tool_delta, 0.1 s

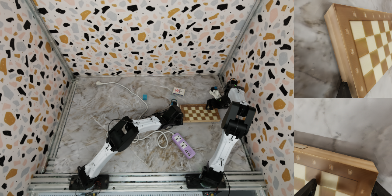R 425 928 559, -22 96 18, 96 19 20, 80. L 211 947 479, 63 68 37, 77 -59 -22, 0. Camera 964, -1 82 57, 100 1 0

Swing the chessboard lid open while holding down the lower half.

R500483485500505497499 L499502500499500500500
